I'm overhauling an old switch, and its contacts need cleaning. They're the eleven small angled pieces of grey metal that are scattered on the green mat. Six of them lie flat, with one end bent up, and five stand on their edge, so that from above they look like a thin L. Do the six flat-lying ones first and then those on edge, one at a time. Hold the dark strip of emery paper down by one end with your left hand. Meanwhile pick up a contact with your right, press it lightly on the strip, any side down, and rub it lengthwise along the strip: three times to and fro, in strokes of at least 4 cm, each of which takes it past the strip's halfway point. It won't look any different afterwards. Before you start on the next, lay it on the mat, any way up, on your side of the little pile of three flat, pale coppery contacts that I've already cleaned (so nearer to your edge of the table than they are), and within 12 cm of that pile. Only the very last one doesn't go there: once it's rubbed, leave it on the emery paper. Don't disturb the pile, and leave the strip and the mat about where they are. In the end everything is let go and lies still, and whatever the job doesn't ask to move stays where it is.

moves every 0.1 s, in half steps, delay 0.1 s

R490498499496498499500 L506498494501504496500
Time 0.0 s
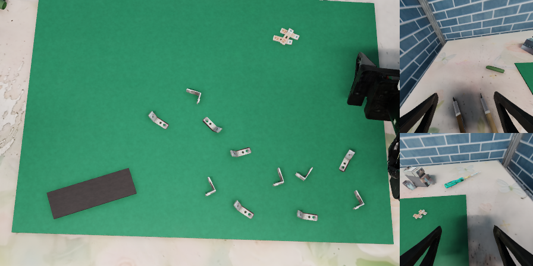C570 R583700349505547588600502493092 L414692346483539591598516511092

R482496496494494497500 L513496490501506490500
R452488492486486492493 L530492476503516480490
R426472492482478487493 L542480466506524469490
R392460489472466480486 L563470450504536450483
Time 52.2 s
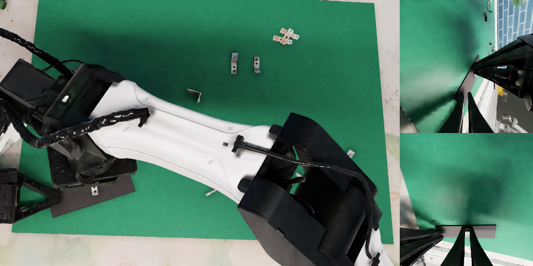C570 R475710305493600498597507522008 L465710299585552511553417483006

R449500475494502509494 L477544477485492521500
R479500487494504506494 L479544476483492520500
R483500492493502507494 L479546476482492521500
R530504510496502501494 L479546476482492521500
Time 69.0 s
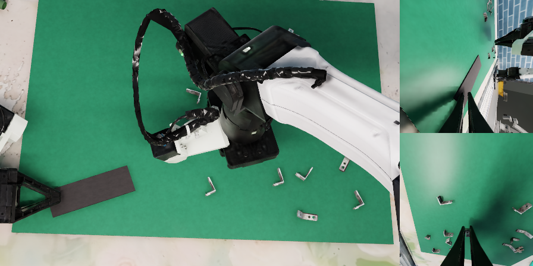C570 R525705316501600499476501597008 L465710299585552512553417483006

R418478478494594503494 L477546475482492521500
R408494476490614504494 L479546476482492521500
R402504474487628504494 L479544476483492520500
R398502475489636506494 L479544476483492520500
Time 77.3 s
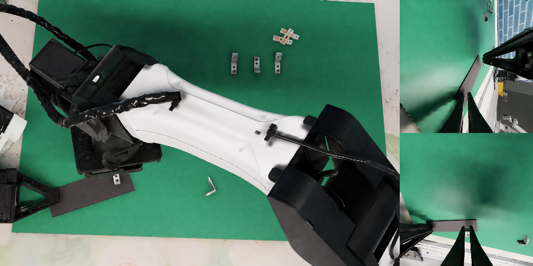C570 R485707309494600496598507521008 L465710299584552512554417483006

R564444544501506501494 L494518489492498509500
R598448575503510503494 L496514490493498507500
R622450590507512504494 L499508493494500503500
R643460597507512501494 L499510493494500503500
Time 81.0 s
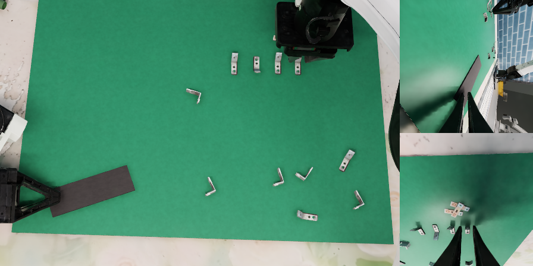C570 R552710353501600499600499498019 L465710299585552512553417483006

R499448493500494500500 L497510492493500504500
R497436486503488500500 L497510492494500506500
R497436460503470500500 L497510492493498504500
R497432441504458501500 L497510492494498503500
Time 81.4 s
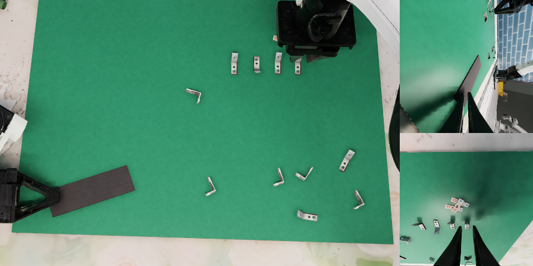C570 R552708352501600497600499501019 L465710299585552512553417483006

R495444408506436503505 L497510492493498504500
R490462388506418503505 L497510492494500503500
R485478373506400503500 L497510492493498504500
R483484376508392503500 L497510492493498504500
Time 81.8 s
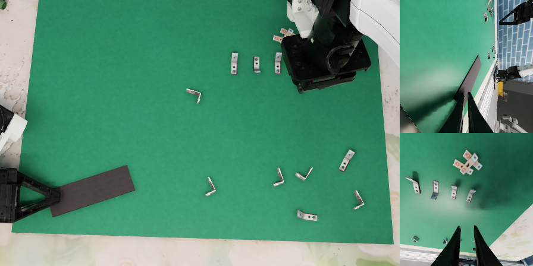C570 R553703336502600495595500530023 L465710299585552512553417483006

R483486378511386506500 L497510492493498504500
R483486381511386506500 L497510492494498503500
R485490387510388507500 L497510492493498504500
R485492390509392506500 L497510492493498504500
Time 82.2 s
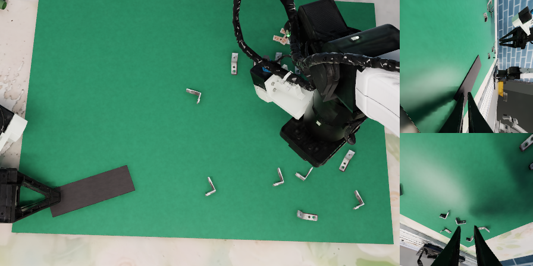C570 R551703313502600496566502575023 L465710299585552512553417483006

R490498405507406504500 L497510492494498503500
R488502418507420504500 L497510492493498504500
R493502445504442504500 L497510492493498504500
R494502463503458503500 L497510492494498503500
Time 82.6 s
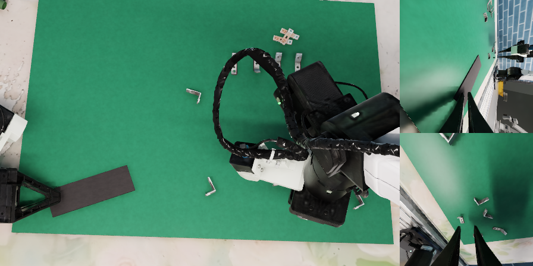C570 R550704297501600498526501597023 L465710299585552512553417483006

R496498482503476503500 L497510492494498503500
R496498490503486503500 L497510492493498504500
R496496493503492503500 L497510492493498504500
R496494496503494503500 L497510492493498504500
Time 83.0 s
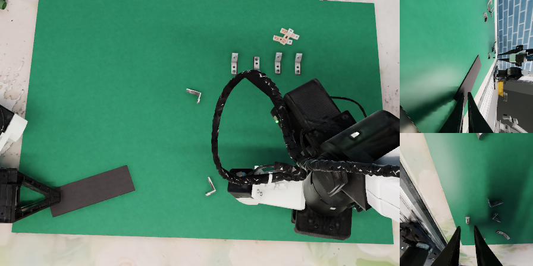C570 R550705294501600499514501599023 L465710299585552512553417483006

R496494496 L497510492494498503500
R496494496 L497510492493498504500
R496496496 L497510492493498504500
R499498496 L497510492494498503500
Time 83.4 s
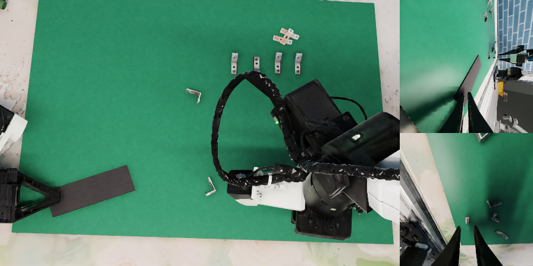C570 R550704294500600500512500599023 L465710299585552512553417483006

R500500497 L497510492494498503500
L497510492493498504500
L497510492493498504500
R501508499499502499500 L497510492493498504500
R501516501 L497510492493498504500
R500528503 L497510492493498504500
R499536504 L497510492493498504500
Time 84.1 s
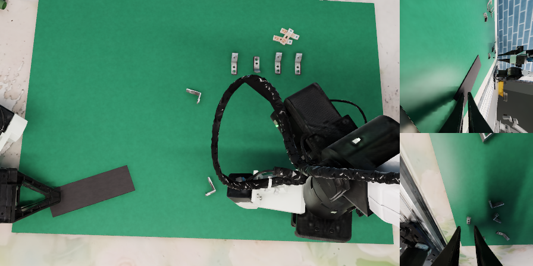C570 R550705293500600500512500599023 L465710299584552512553417483006

R497538506 L497510492493498504500
R497532508 L497510492493498504500
R496520510 L497510492494498503500
R496512510 L497510492494498503500
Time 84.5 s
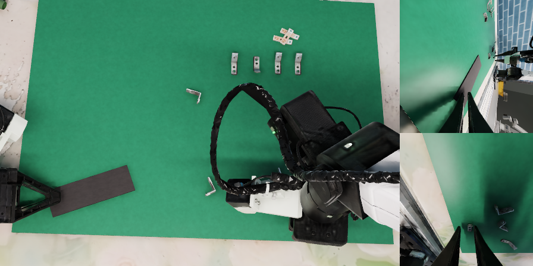C570 R550710293500600499511501599023 L465710299584552512553417483006

R499508507 L497510492493498504500
R499508504 L497510492493498504500
R500508503 L497510492493498504500
R501508501 L497510492493498504500
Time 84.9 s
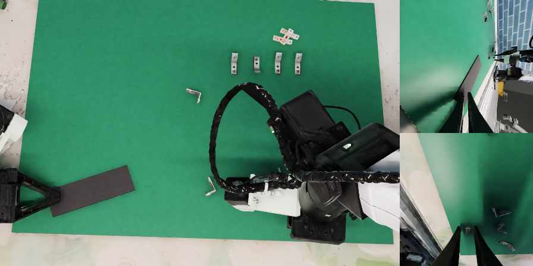C570 R549710293500600500511500599023 L465710299584552512554417483006

R501506501 L497510492493498504500
L497510492493498504500
L497510492493498504500
L497510492493498504500
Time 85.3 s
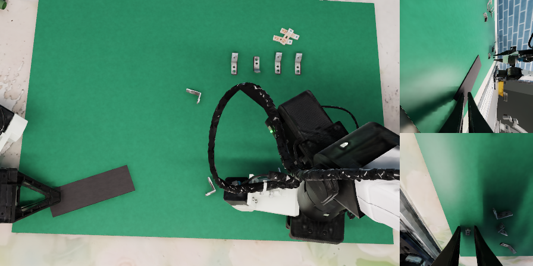C570 R549711293500600500511500599023 L465710299584552512554417483006

L497510492493498504500
R501500501500502500477 L497510492493498504500
R500500500500502500477 L497510492493498504500
R500500500500502500493 L497510492493498504500
R500500500500502500494 L497510492493498504500
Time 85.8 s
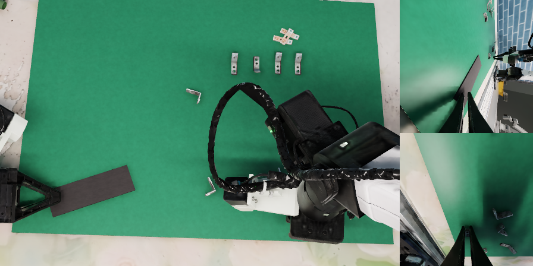C570 R549711293500600500512500599007 L465710299584552512554417483006

R500500500500502500494 L497510492493498504500
R500500500500502500494 L497510492493498504500
R500482500 L497510492494498503500
R500464500 L497510492493498504500
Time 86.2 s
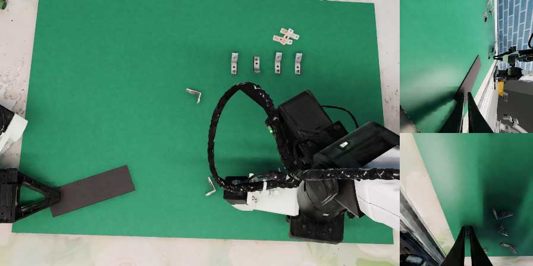C570 R549711293500600500513500599008 L465710299584552512554417483006

R489446503500506500494 L494516489492498506500
R475432509501512501494 L491522486489496509500
R442440516503530503494 L489528483487496513500
R418452514499544501494 L484536479485494516500
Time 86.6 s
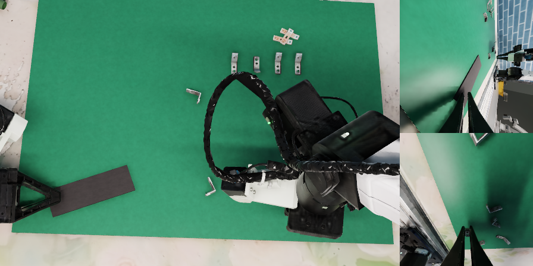C570 R547705295500600500517500599008 L465710299584552512554417483006

R383474519493568501494 L482540476482494518500
R357486527492588503494 L479546473482492521500
R336492532493604504494 L479546473482492521500
R328490535496612507494 L479544476482492521500
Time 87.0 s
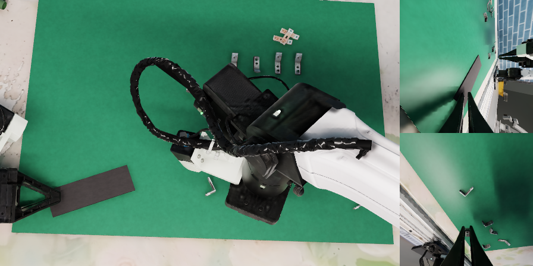C570 R528702299500600497543502590008 L465710299584552512554417483006

R326490536496616507494 L479544476482492521500
R330490535494616506494 L479544476482492521500
R353500529493604504494 L479544476483492520500
R377512522494592503494 L479544476483492520500
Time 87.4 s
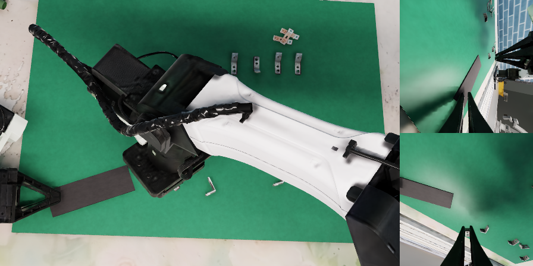C570 R499703306495600497582505557008 L465710299584552512554417483006

R419520510493570501494 L479544476483492520500
R445524507496552501494 L479544476482492521500
R469518503499532501494 L480544475482492521500
R476514504503518503494 L480544475482492521500
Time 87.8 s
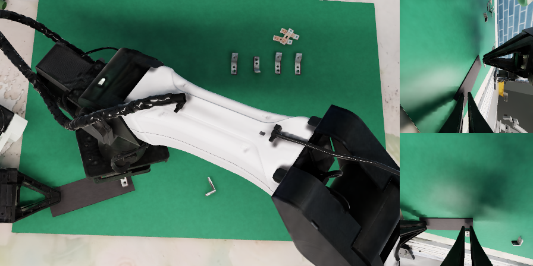C570 R487708308495600495596506526008 L465710299584552512554417483006

R479508504504508504494 L479544476483492520500
R479508504504502504494 L479544476483492520500
R484508501 L480544475482494521500
R487506501 L480544475480494520500
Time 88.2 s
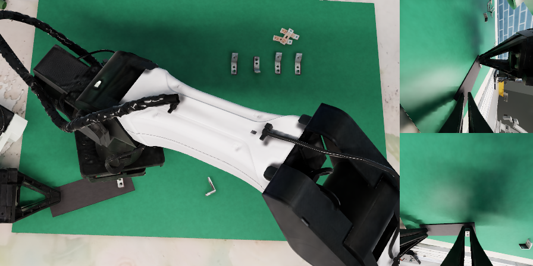C570 R486710308495600495598506520008 L465710299584553512554418483006

R489502500 L480544475480494520500
R489502500 L479544476483494520500
R489502500 L479544476483494520500
R489502500 L479544476483494520500
R489502500 L479544476483494520500
R489502500 L479544476483494520500
R489502500 L479544476483494520500
R490502499 L479544476483494520500
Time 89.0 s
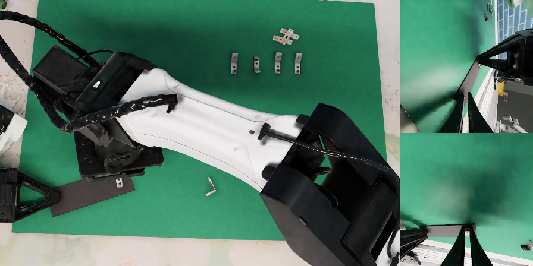C570 R486711308495600496598506520008 L465710299584552512554417483006

R492502500 L479544476483494520500
R459502487 L479544476483494520500
R426504475 L479544476483494520500
R399502465 L479544476483494520500
R392502458 L479544476483494520500
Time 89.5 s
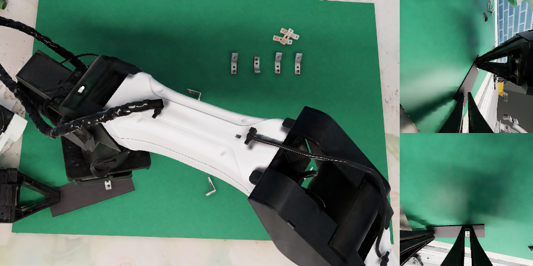C570 R480711307494600497598506521008 L465710299584552512554417483006

R422502465496502507494 L479544476483494520500
R449500475493504513494 L479544476483494520500
R480500486492504511494 L479544476483494520500
R479500487492502511494 L479544476483494520500
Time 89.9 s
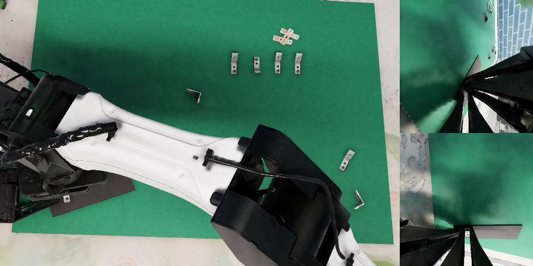C570 R468711303493600498597508522008 L465710299584552512554417483006

R527504504494502503494 L479544476483494520500
R575508524499500496494 L479544476483494520500
R608508536 L479544476483494520500
R635508546499498490494 L479544476483494520500
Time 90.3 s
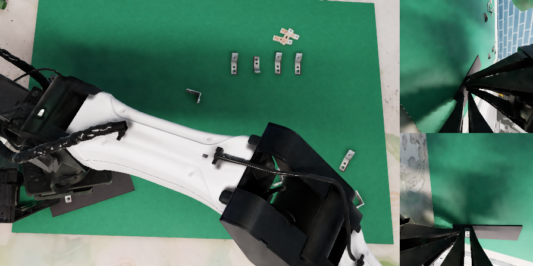C570 R471710303488599497597512521008 L465710299584552512554417483006

R622508545499498487494 L479544476485494521500
R596508536501498487494 L479544476485494521500
R523506506503496489494 L479544476483494520500
R466504480503494489494 L479544476483494520500
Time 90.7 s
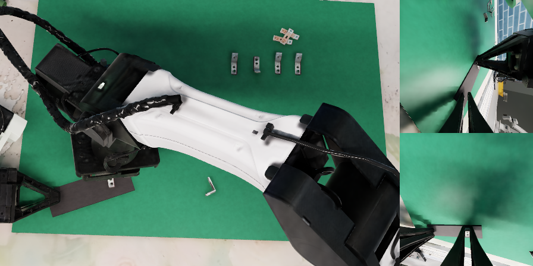C570 R483711308488599495597513519008 L465710299585552512553417483006

R428504468504496487494 L480544477485494521500
R397502457503498492494 L480544477485494521500
R412502458500500500494 L479544476485494521500
R440502466496502504494 L479544476485494521500
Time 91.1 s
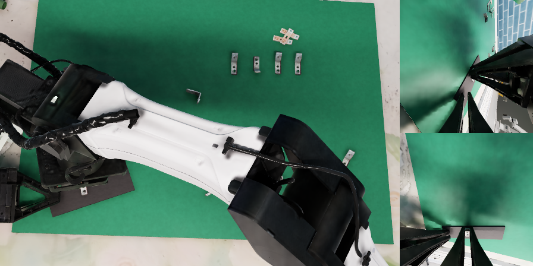C570 R472711304492600497597509522008 L465710299585552512553417483006

R479502485494504503494 L479544476483494520500
R487502490494504503494 L479544476485494521500
R531506508496502499494 L480544477485494521500
R578508527499500496494 L480544477485494521500
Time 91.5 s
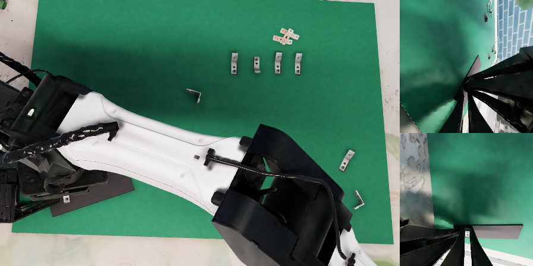C570 R468711303492600498597509521008 L465710299585552512553417483006

R612508538 L480544477485494521500
R636508548499498490494 L479544476485494521500
R618508546501498487494 L480544477485494521500
R589508535503496489494 L480544477485494521500
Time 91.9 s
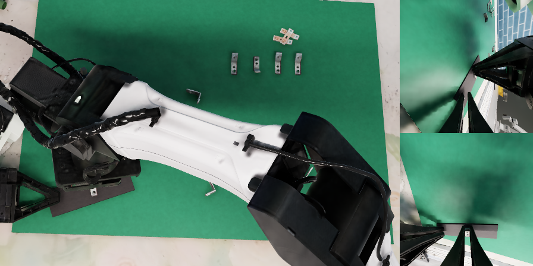C570 R480711306488599495597513519008 L465710299584552512553417483006

R518504504503494489494 L480544477485494521500
R469504483504496487494 L480544477483494520500
R429504469504498487494 L479544476485494521500
R397502457503498492494 L480544477485494521500
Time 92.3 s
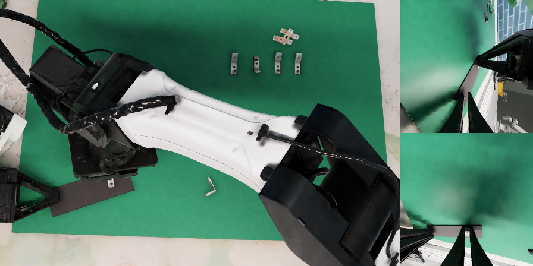C570 R481711308491600496598510520008 L465710299584552512554417483006

R412502458500500500494 L480544477485494521500
R439502468496502504494 L479544476483494520500
R479502485494504503494 L480544477483494520500
R487502490494504503494 L480544477483494520500
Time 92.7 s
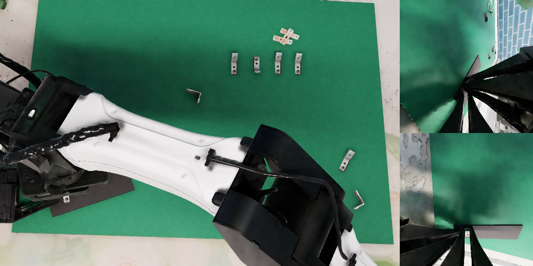C570 R468711303492600498597509522008 L465710299584552512554417483006

R533506510496502499494 L480544477485494521500
R578508527497500494494 L480544477485494521500
R610508536 L480544477485494521500
R636508548499498490494 L482544476485494521500
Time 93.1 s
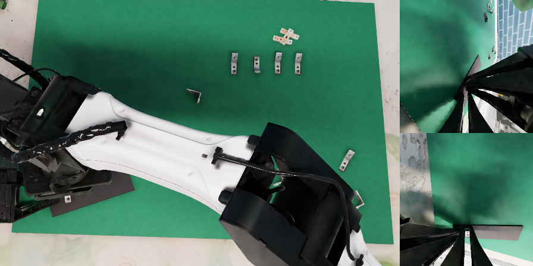C570 R471710303488599497597512521008 L465710299584552512553417483006

R619508545501498487494 L480544477485494521500
R593508536503496489494 L480544477483494520500
R548506517503496489494 L480544475483494520500
R524506504504496487494 L482544476483494520500
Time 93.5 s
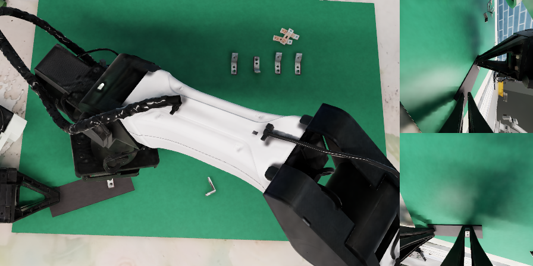C570 R483710308488599495597513519008 L465710299584552512554417483006

R523506503504498487494 L482544476485494521500
R523504506504498487494 L482544476485494521500
R525506508504498487494 L480544475483494520500
R523504506503498489494 L480544475483494520500
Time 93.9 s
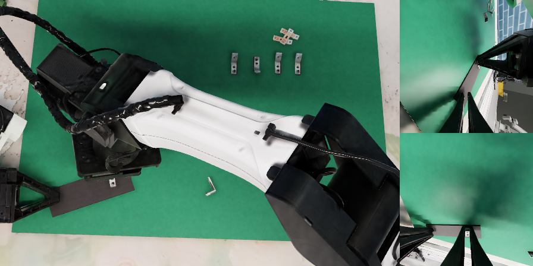C570 R484711308488599495597513520008 L465710299584552512554417483006

R523506506503498489494 L480544475483494520500
R523506506503498489494 L480544475483494520500
R523506506503498489494 L480544475483494520500
R521504507503498489494 L480544475483494520500
R520504506501498490494 L482544476483494520500
R520504506501498490494 L482544476483494520500
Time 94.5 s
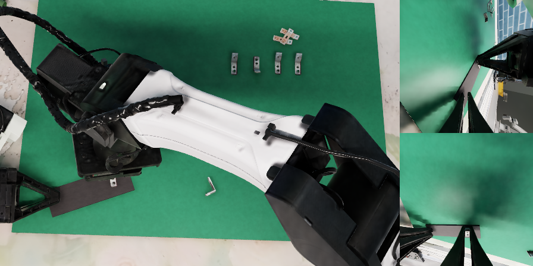C570 R484710309489599496597512520008 L464710299584552512554417483006

R517504503503498492494 L482544476483494520500
R510504501 L480544475483494520500
R508504500 L480544475483494520500
R508504503 L480544475483494520500
R507480501 L480544475483494520500
R506456503 L480544475485494521500
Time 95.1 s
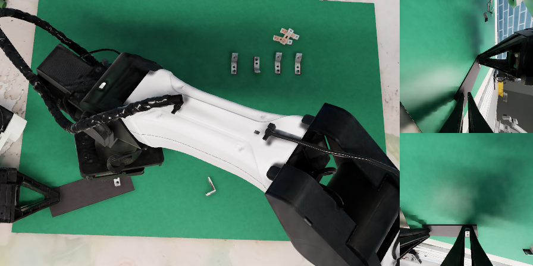C570 R486711309492600496597509521008 L464710299584552512553417483006

R507438507 L484538479486494517500
R504426513500502506494 L487532482487496516500
R527436524500504506494 L490526484490496513500
R547442535500506506494 L493518487492498509500
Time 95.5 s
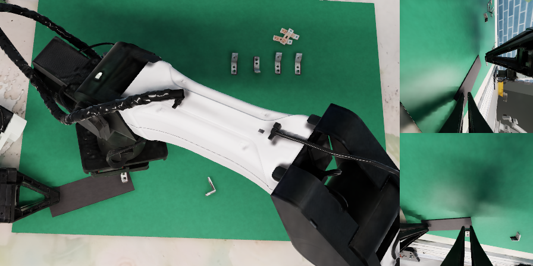C570 R488706309498600496598503521008 L464710299584552512553417483006

R577446556503510508494 L497514489494498506500
R595448569506510511494 L500508492494500503500
R618454577507510510494 L500508492494500503500
R626462586509510508494 L500508492494500503500
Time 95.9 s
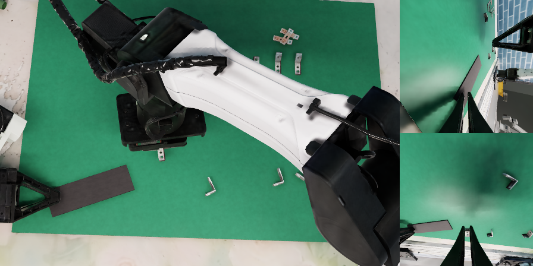C570 R503704318501600494599500514008 L464710299584552512554417483006

R633466590509508508494 L499508493494500503500
R636470590510506507494 L500508492494500503500
R635468591510504507494 L499508493494500503500
R633468590511504506494 L499508493494500503500
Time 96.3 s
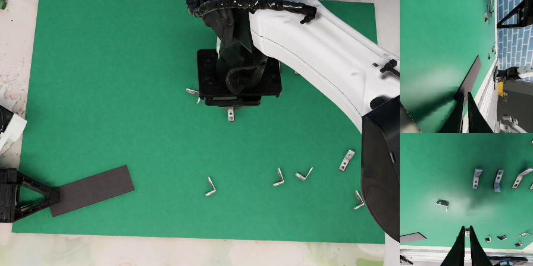C570 R528704333502600494600498504008 L465710299584552512553417483006

R622468584511502506494 L499508493494500503500
R611470587513502507494 L500508492494500503500
R587488575511500506494 L499508493494500503500
R570510561507498504494 L499508493494500503500
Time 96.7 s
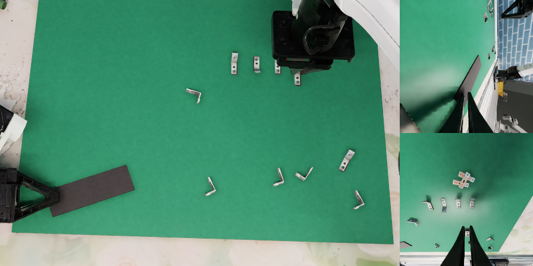C570 R551701346502600497600498498008 L465710299584552512553417483006

R543522542504496504494 L499508493494500503500
R521522538507496507494 L499508493494500503500
R503516534511496508494 L499508493494500503500
R493510533514498508494 L500508492494500503500
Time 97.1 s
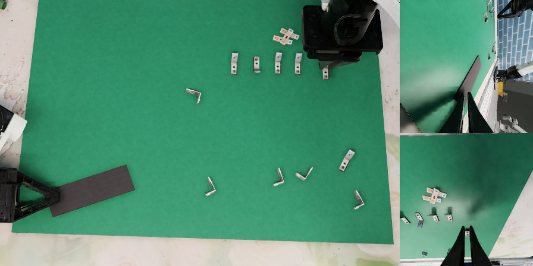C570 R560707349504600493600496498008 L465710299584552512553417483006

R492508528513500507494 L499508493494500503500
R492512520510502507494 L499508493494500503500
R493514516507502507494 L499508493494500503500
R493512513507502507494 L499508493494500503500
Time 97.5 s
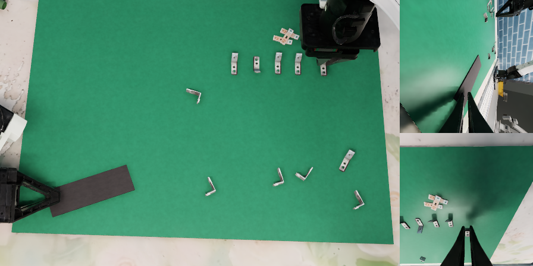C570 R560708351504600496600496499008 L465710299584552512553417483006

R492508514509502508494 L499508493494500503500
R492504514509502508494 L499508493494500503500
R493502516509502508494 L499508493494500503500
R492498517509502508494 L499508493494500503500
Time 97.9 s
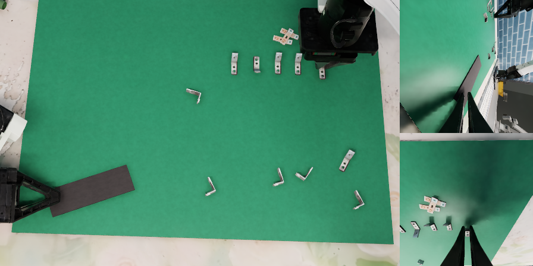C570 R560710351504600496600496499008 L465710299585552512553417483006

R492498514507502507494 L499508493494500503500
R493498513507502507494 L500508492494500503500
R493498513507502507494 L499508493494500503500
R493498510506502506494 L499508493494500503500
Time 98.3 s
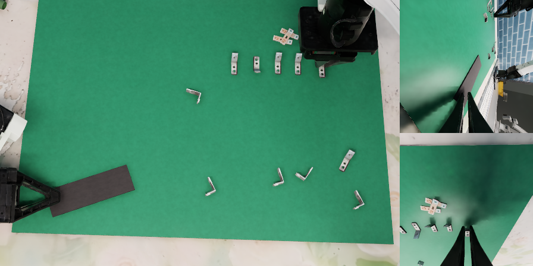C570 R560710352503600497600497499008 L465710299585552512553417483006

R493496507504500507494 L499508493494500503500
R494494506503500506494 L499508493494500503500
R494494503 L499508493494500503500
R497494500 L499508493494500503500
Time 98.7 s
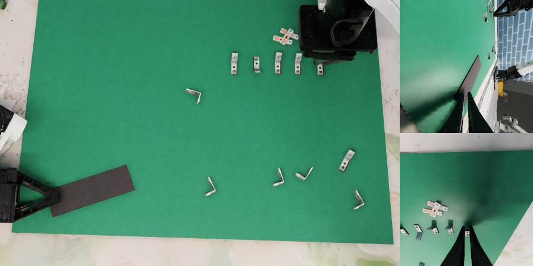C570 R560711353501600499600499498008 L465710299585552512553417483006

R499494501 L499508493494500503500
R499494501 L499508493494500503500
R500494500 L497508492494500503500
R500494500 L497508492494500503500
R500494500 L497508492494500503500
R500494500 L500508492494500503500
R500494500 L499508493494500503500
R500494500 L497508492494500503500
R500496500 L499508493494500503500
R500496500 L497508492494500503500
R500496500 L499508493494500503500
R500496500 L499508493494500503500
R500496500 L497508492494500503500
R500496500 L497508492494500503500
L499508493494500503500
